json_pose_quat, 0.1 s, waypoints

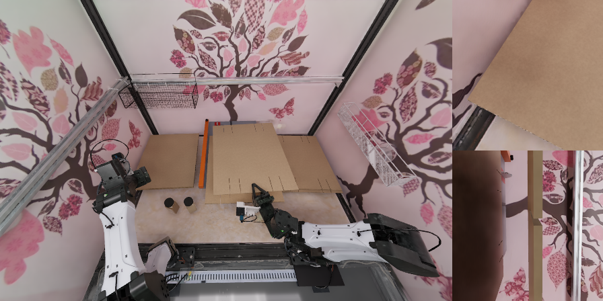R 223 -56 220, 94 33 1, -1 1 100, 4. L 268 455 247, 67 35 -66, 46 -89 0, 75. Camera -58 63 800, 64 0 -77, -2 -100 -1
{"right": {"position": [0.223, -0.056, 0.220], "rotation": [0.414, 0.406, 0.575, 0.577], "gripper": 0.004}, "left": {"position": [0.268, 0.455, 0.247], "rotation": [0.099, -0.885, -0.217, -0.401], "gripper": 0.075}}

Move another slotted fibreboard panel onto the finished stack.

{"right": {"position": [0.254, -0.116, 0.238], "rotation": [0.389, 0.371, 0.574, 0.618], "gripper": 0.000}, "left": {"position": [0.268, 0.454, 0.247], "rotation": [0.101, -0.883, -0.215, -0.404]}}
